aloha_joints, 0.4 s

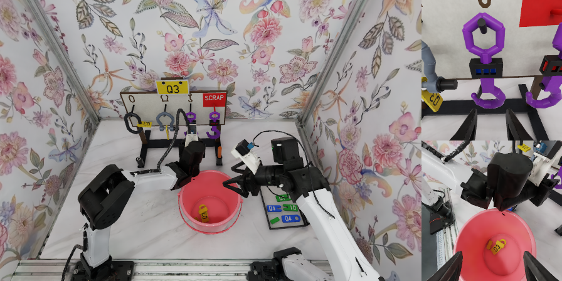R joints 14 60 64 -52 -48 -23, 214 -123 297, 26 83 -49, 88 -42 -24, 69. L joints -45 115 72 25 -46 -10, 460 17 189, 98 5 -20, 4 -100 -5, 35. Camera -130 -55 880, 64 0 -77, 0 -100 1
[-0.789, 2.000, 1.249, 0.440, -0.807, -0.182, 0.37, 0.242, 1.042, 1.119, -0.902, -0.835, -0.403, 0.74]

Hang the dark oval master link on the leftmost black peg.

[-0.804, 1.957, 1.223, 0.423, -0.837, -0.207, 0.38, 0.242, 1.042, 1.119, -0.902, -0.835, -0.403, 0.74]
